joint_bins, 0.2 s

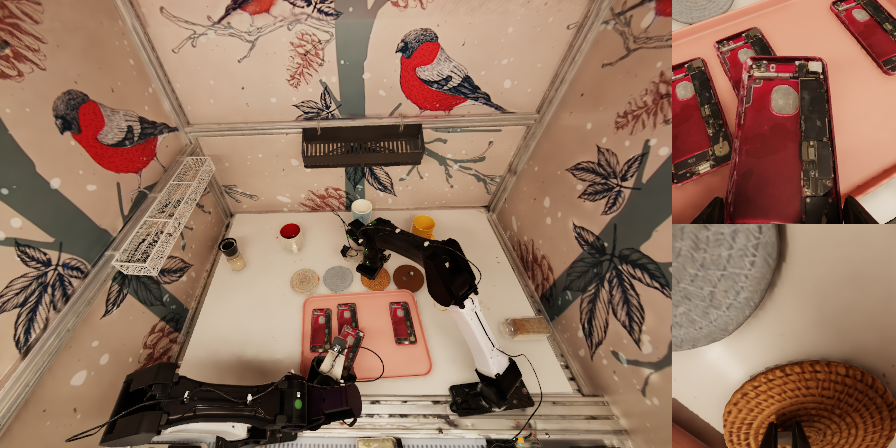R joints 32 137 115 -67 1 -19, 393 -62 22, -1 -1 -100, 77 -64 0, 9. L joints -91 60 25 -27 -39 -51, 103 83 79, 62 -35 -70, -50 -86 -1, 66. Camera -104 80 863, 67 -4 -74, -11 -99 -4

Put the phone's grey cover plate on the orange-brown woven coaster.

128 128 128 128 128 128 20 128 128 128 128 128 128 70
